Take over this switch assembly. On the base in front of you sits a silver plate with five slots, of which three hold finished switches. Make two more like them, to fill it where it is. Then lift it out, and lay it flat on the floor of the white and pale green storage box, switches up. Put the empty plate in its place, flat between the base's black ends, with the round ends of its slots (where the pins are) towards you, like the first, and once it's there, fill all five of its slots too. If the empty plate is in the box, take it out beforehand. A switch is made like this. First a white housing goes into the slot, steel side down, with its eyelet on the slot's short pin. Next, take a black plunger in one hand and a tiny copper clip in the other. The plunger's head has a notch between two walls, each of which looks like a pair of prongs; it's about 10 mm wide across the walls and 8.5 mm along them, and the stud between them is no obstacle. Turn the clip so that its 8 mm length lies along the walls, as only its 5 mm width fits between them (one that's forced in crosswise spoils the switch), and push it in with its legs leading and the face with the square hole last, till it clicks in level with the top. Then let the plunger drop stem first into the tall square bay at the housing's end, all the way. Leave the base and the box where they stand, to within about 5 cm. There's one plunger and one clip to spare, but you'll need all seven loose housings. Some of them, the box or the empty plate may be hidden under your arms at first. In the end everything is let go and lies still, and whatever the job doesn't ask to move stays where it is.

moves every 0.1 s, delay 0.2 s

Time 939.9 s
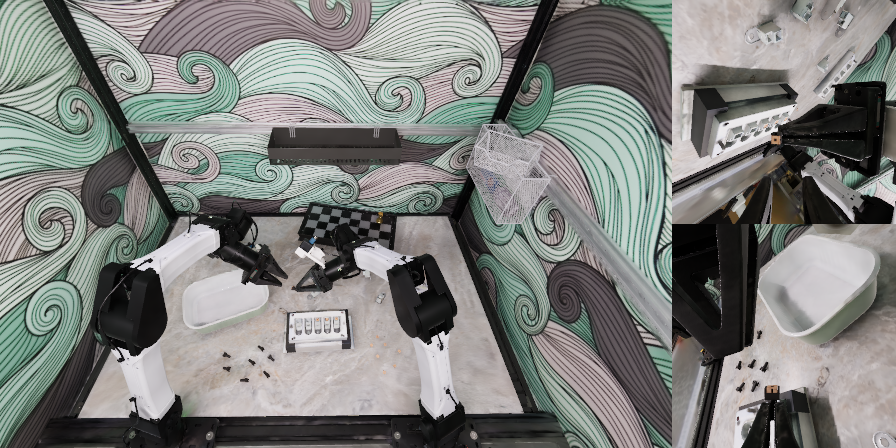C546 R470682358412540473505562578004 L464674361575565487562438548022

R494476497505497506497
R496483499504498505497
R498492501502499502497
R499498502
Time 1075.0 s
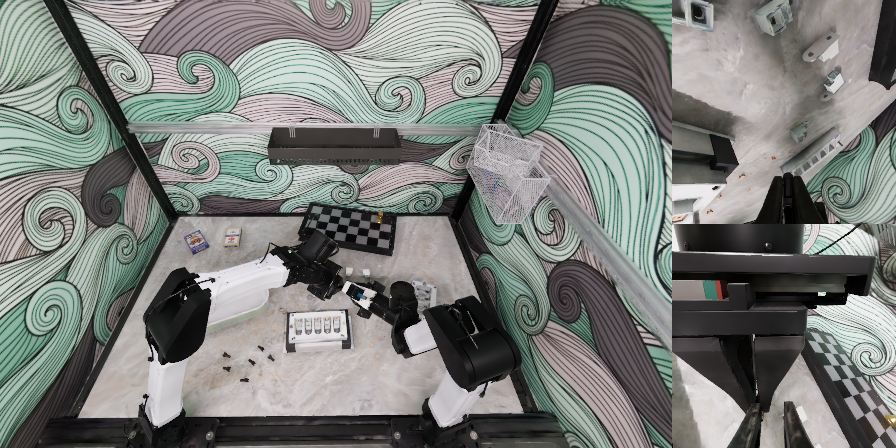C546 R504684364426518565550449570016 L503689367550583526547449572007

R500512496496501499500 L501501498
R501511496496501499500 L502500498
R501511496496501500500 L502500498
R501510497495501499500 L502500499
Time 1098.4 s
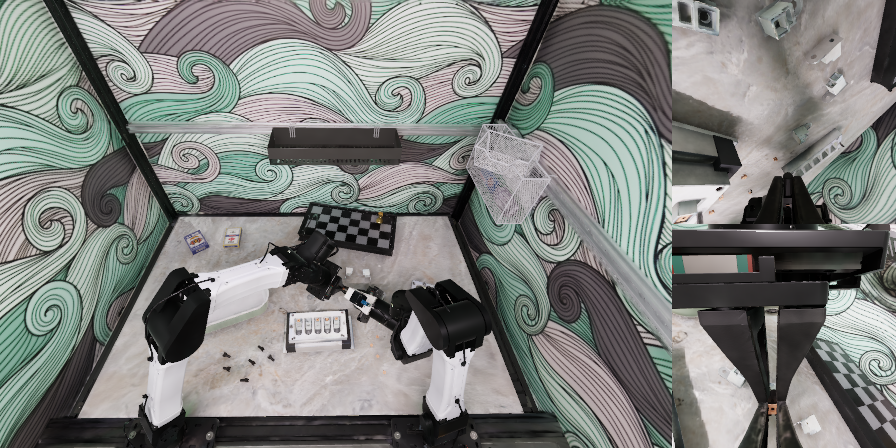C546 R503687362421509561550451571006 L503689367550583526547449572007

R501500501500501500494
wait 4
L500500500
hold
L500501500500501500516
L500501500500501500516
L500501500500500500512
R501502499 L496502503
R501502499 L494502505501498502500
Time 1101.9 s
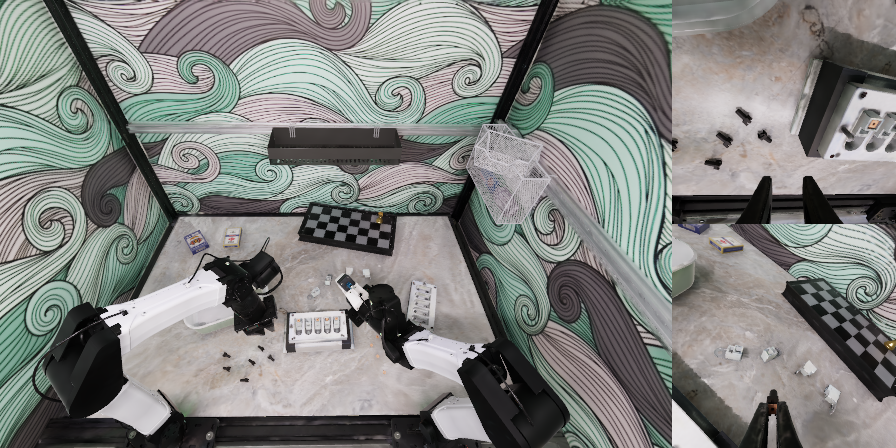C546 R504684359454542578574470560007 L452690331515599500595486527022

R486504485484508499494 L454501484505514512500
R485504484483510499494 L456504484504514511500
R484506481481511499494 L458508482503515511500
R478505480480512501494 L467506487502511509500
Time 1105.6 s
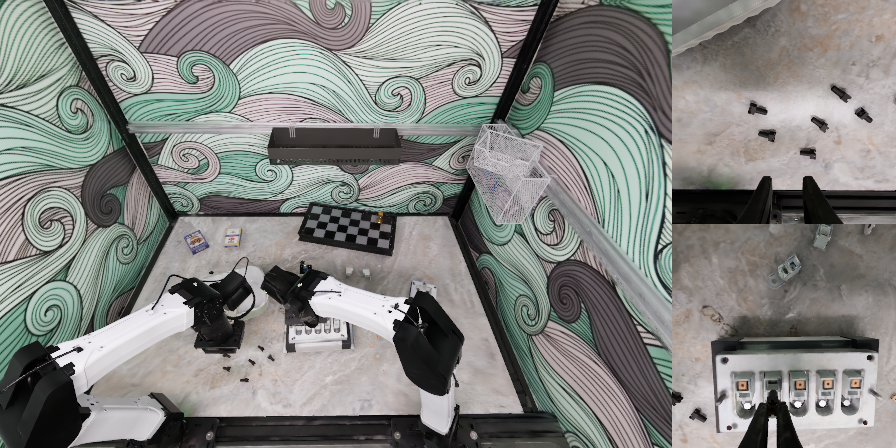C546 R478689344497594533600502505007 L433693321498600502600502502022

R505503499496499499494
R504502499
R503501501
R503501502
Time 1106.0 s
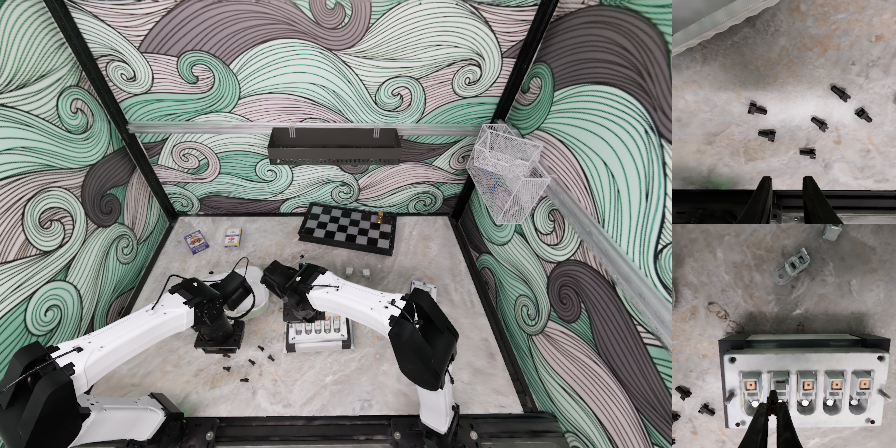C546 R478689343497596529600502505007 L433693321498600502600502502022

R503501502
R502501502
hold
hold
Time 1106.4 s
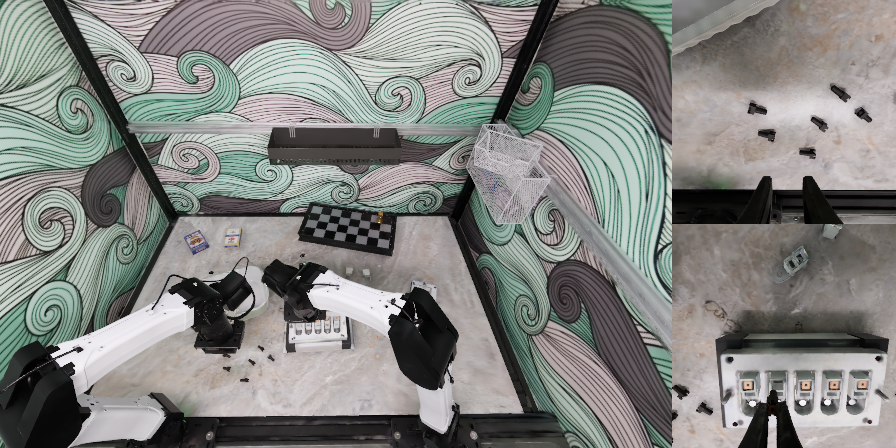C546 R478689344497596528600502505007 L433693321498600502600502502022

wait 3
R501501500
R503503501
R503505501
R503508500
R502511498
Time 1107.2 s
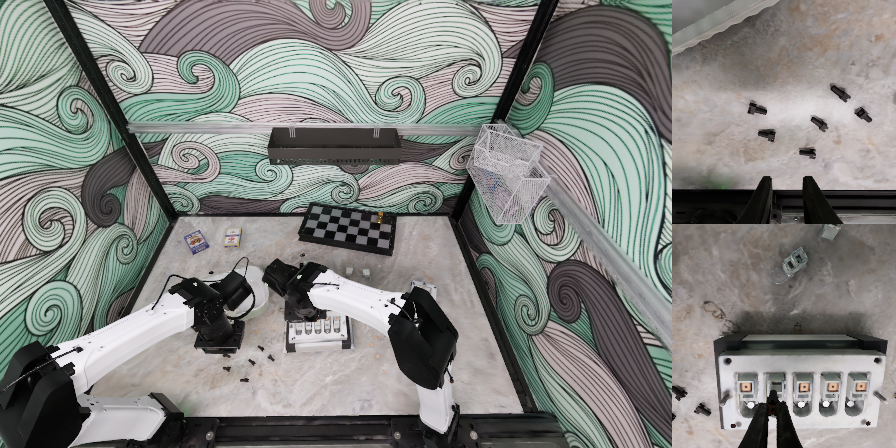C546 R479689344497596528600501505006 L433693321498600502600502502022

R501513498
R501511498
R500508499
R500506499
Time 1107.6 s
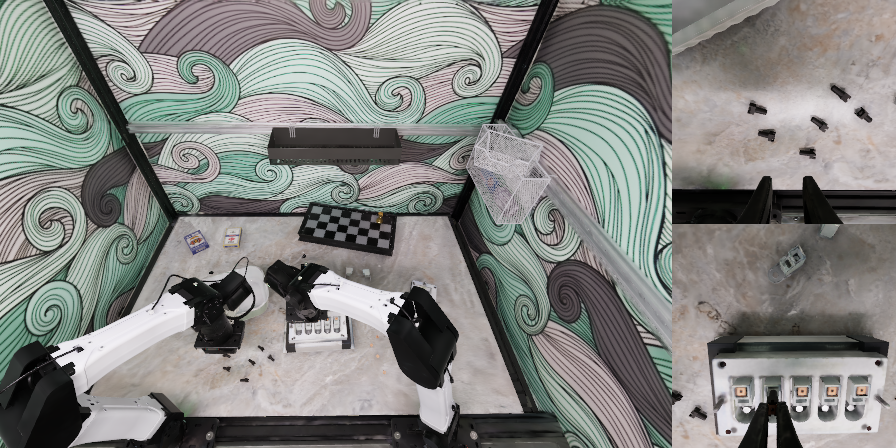C546 R479692344498596528600501505007 L433693321498600502600502502022

R501505498
R501505498
R501505498
R501504498
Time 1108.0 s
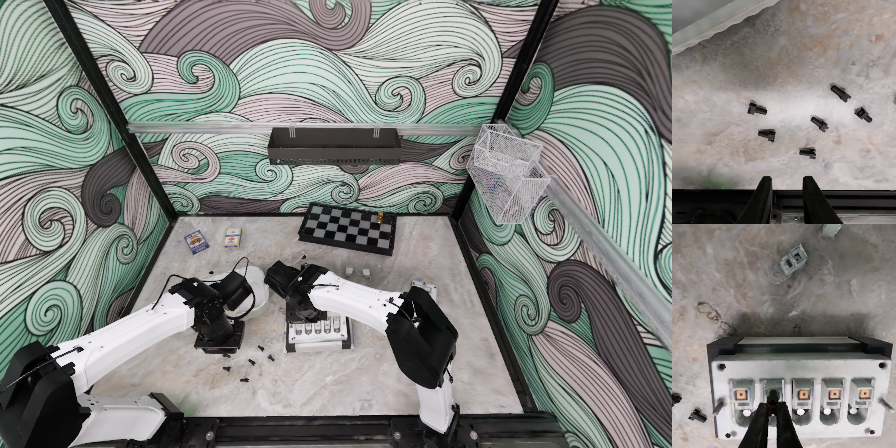C546 R479692344497596528600501505007 L433693321498600502600502502022

R500502499
hold
hold
hold
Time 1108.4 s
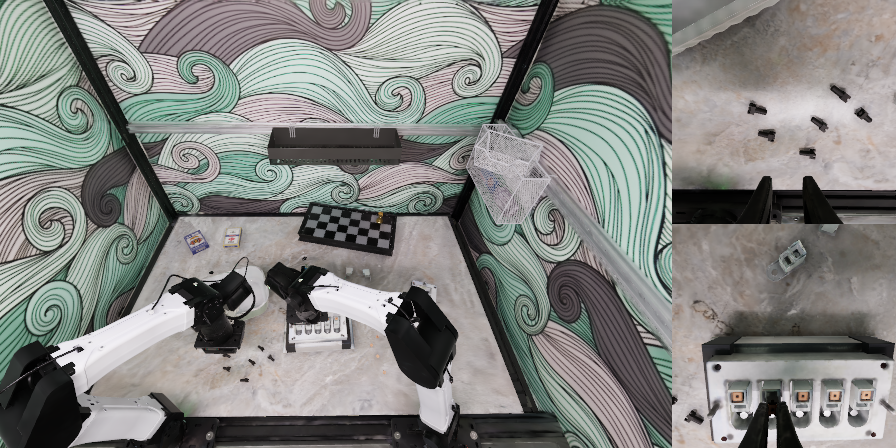C546 R479693344498596528600501505007 L433693321498600502600502502022

R499501498
R498502498
R499503498
R500504499
R500505499
R499504500
R499504500
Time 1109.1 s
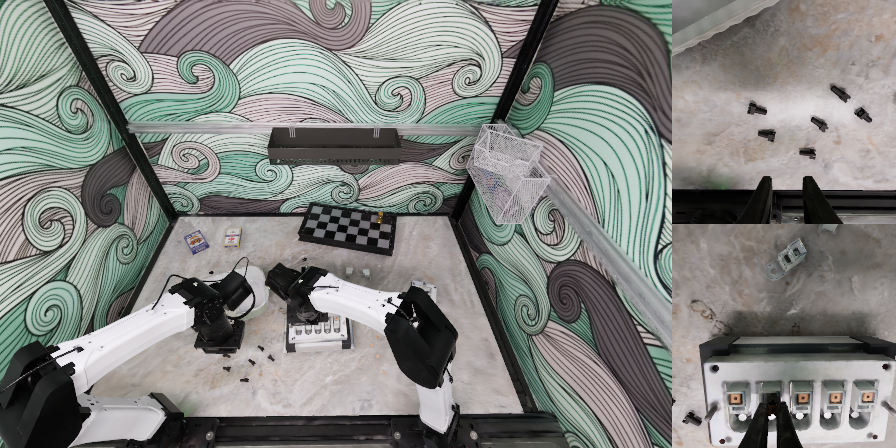C546 R480694344498596528600501505007 L433693321498600502600502502022

R500505500
R500505499
R501505499
R500503500
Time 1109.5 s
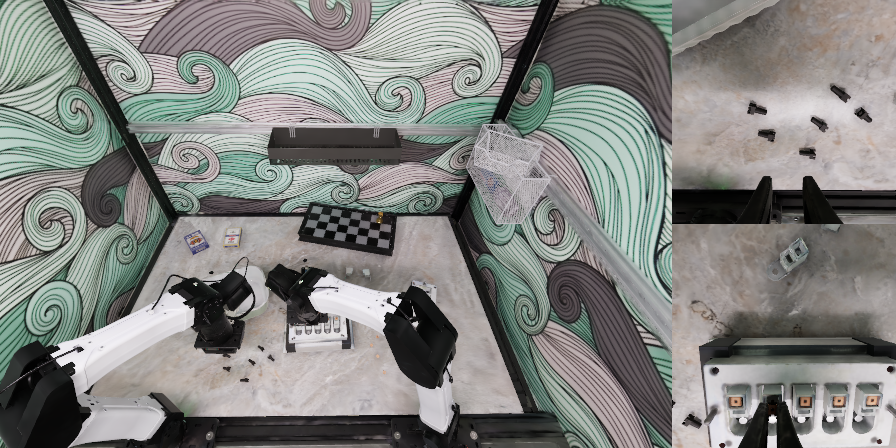C546 R479695344497596528600501505007 L433693321498600502600502502022

R501503499
R501503499
R501503499
R501503499
R501503499
R501503499
R501503499
R501503499
R501503499
R501502499
R501502499
R501502499
R501499500
R500496500
R500496500
R500496500
R500496501
R499496501
R499496501
R499496501
R499496501
R499496501
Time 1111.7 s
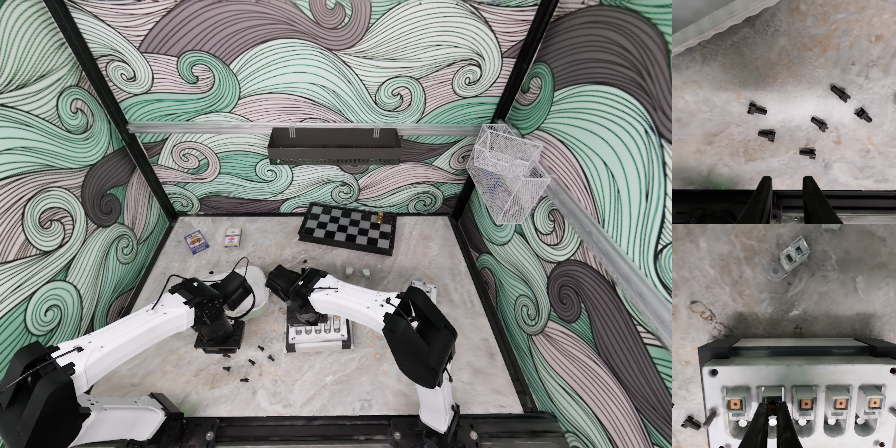C546 R479695344497596528600501505007 L433693321498600502600502502022

R499496500
R499496500
R499497501
R499497501
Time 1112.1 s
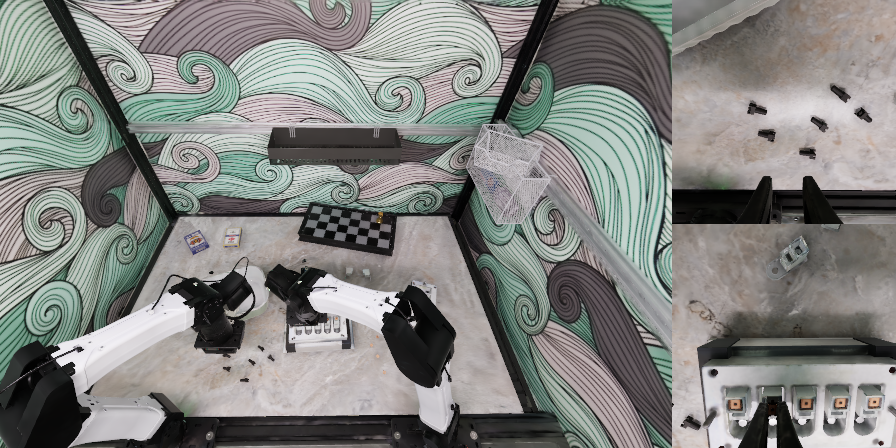C546 R479695344498596528600501505007 L433693321498600502600502502022

R499497501
R499497501
R499497501
R499497501
R499497501
R499498501
R499498501
R499498501
R500499500
R501500499
R501501499
R501502499
R502503498
R502504498
R502504498
R502504498
R502504498
R502504498
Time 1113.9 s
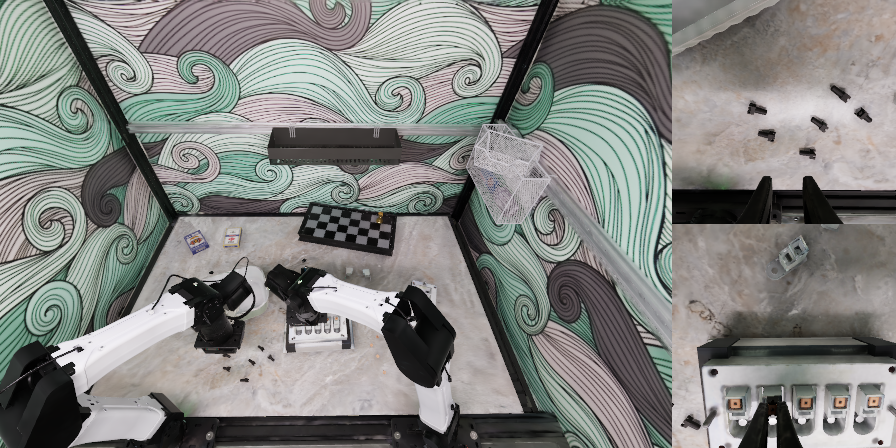C546 R479695344498596528600501505007 L433693321498600502600502502022

R503503498
R503503498
R502503498
R502503498
R502503498
R502503498
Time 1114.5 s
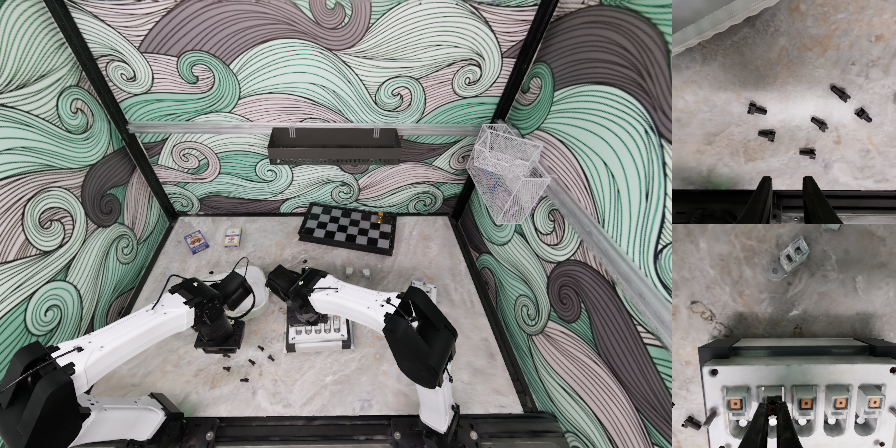C546 R479695344497596529600502505007 L433693321498600502600502502022

R502503498
R502503498
R502503499
R502503499
R501502499
R501502499
R501502499
R501502499
R501502499
R501502499
R501502499
R501502499
R501502499
R501499500
R501496500
R500496500
R500496500
R500496500
R501496500
R500496500
R500497500
R500497500
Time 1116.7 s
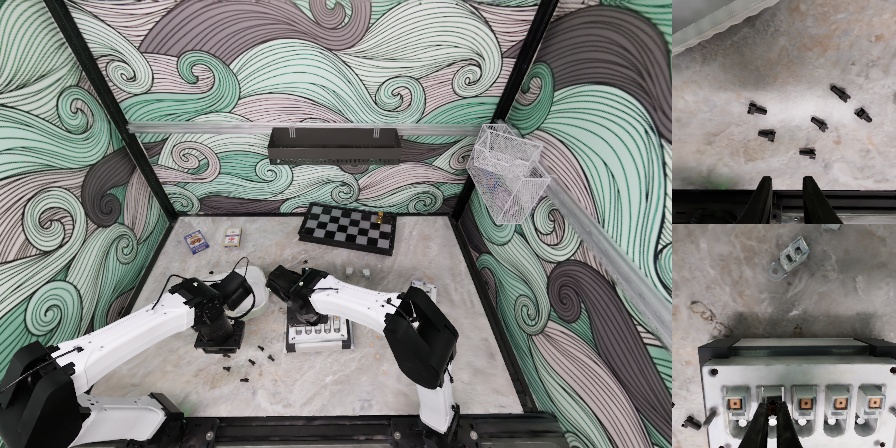C546 R479695344497596529600502505007 L433693321498600502600502502022

R500497500
R500497500
R500497500
R499497501
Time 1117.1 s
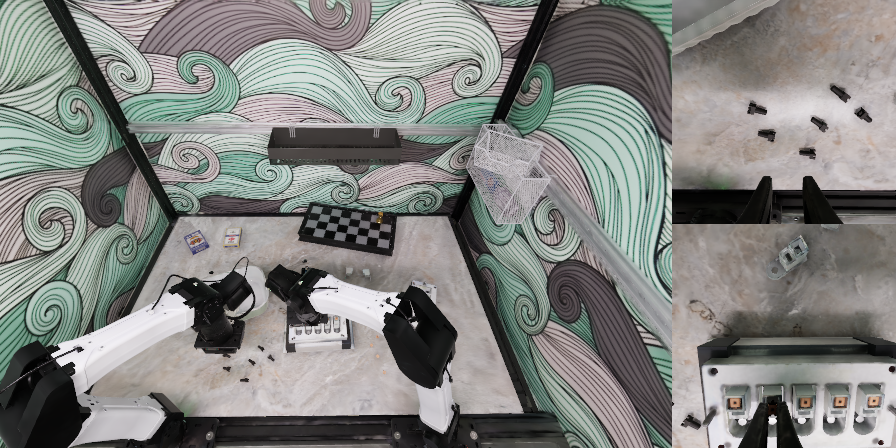C546 R480695344498596528600501505007 L433693321498600502600502502022

R499497501
R499497502
R499497501
R499497501
R499497501
R499497501
R499497501
R499497501
R499497501
R499497501
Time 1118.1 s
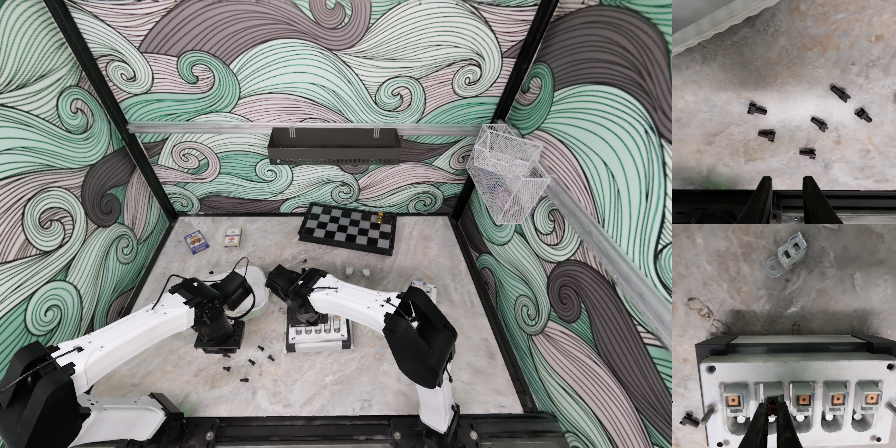C546 R480695343498596528600501505007 L433693321498600502600502502022

R499497501
R499498501
R499498501
R499498501
R499498502
R499498502
R499498501
R499498501
R499498501
R499498501
R499498501
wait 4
R500500499
R500499498
R501500498
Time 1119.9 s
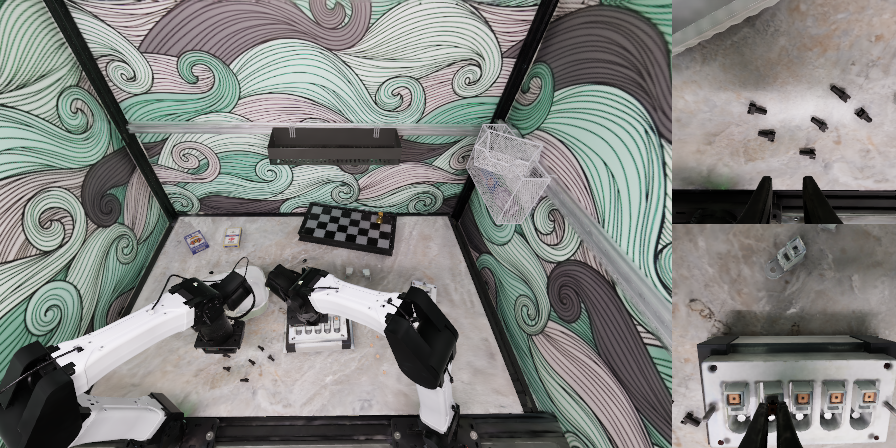C546 R480694344498596528600501505007 L433693321498600502600502502022

R501502498
R501505498
R501507497
R502508497
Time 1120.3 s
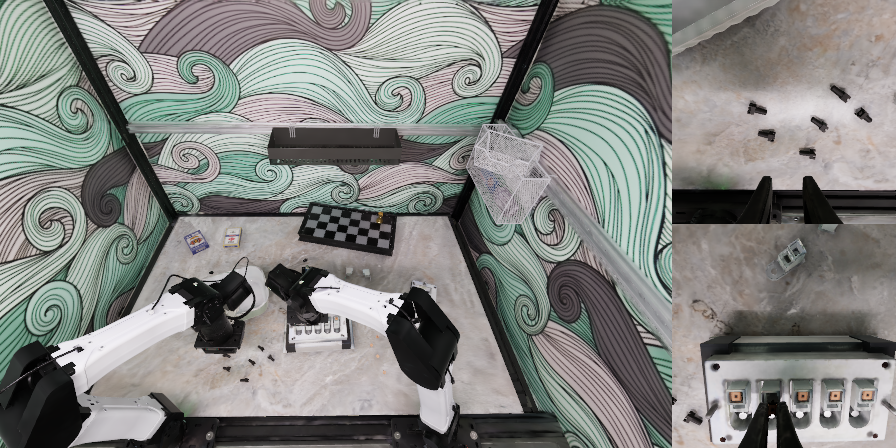C546 R480693344497596529600501505007 L433693321498600502600502502022

R502509497
R502509497
R502508498
R501507498
R502507498
R502507497
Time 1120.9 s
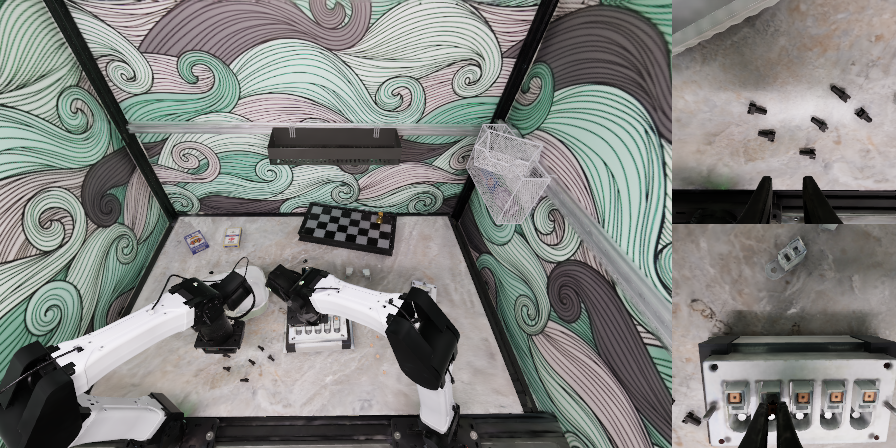C546 R480694344497596529600502505007 L433693321498600502600502502022

R502507497
R502507498
R502506498
R502506498
R502506498
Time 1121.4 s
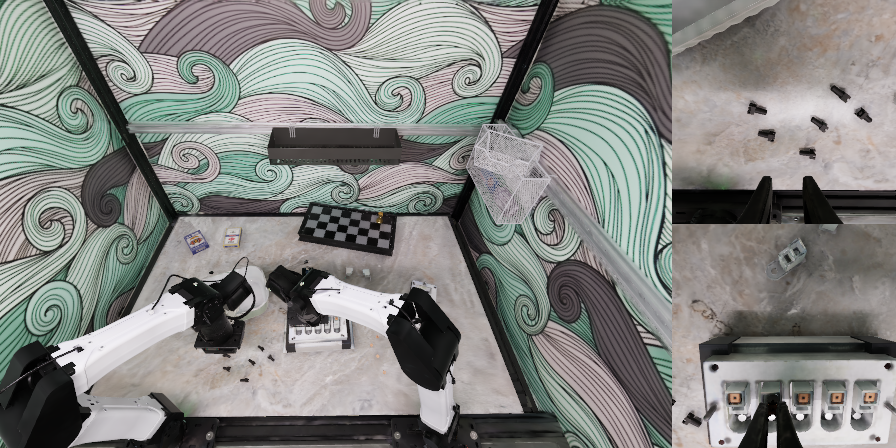C546 R480694344497595530600502505007 L433693321498600502600502502022

R502506498
R502506498
R502505498
R500502499
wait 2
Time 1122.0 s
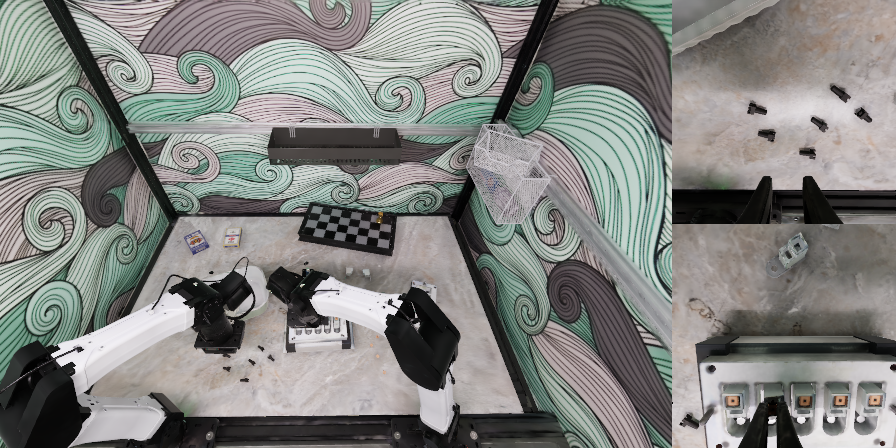C546 R480696343496596529600502505007 L433693321498600502600502502022

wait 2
R500499500
R500499501
R500499501500500500514
R500499501500500500509
R500499501500500500506
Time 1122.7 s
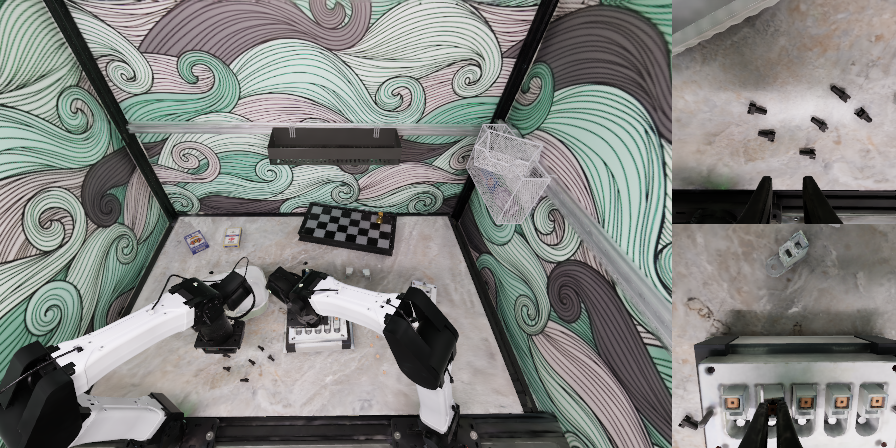C546 R480696343497596528600501505008 L433693321498600502600502502022

R497498503
R495496505502500503500
R494496505503500503500
R494496504503500503500
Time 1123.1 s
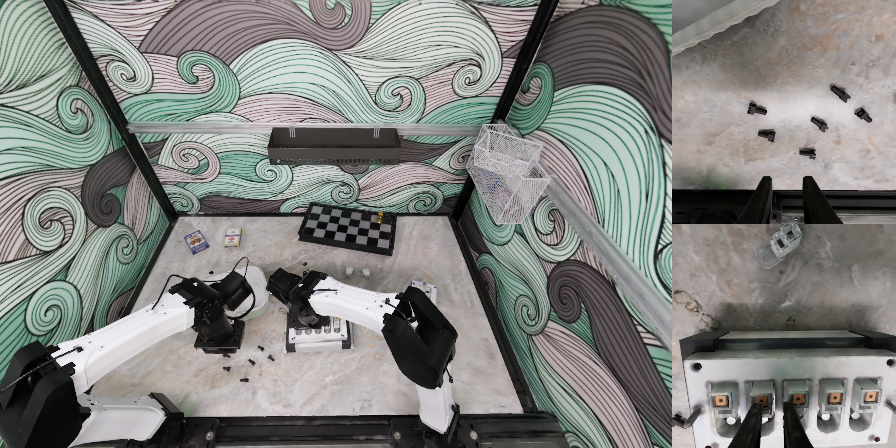C546 R481697342500596527600499505015 L433693321498600502600502502022

R499491500501500501500
R504487497499500499500
R512474496 L509494503501507498508
R518462497 L519488507502515497508
R517466496 L518488507502514497505
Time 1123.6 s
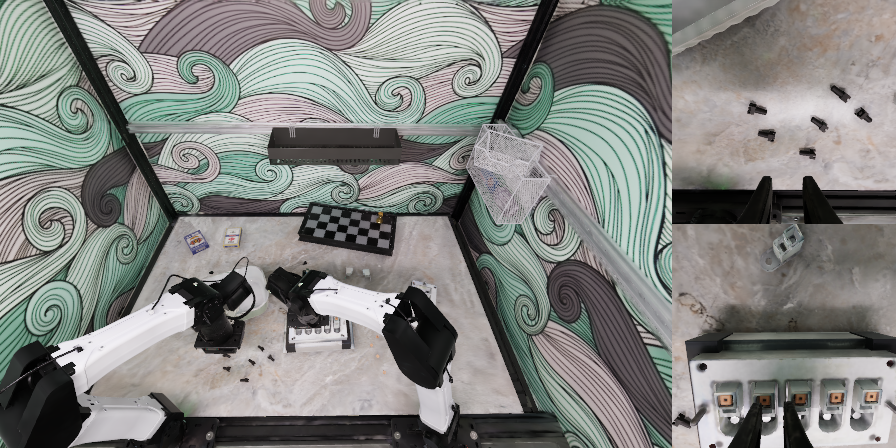C546 R481695342500596527600499505015 L433693321498600502600502502025

R523463498 L522487508503516497510
R529465498500499502500 L521489507503517497510
R533465498 L524489508503518497505
R538466497 L526489509503519497510
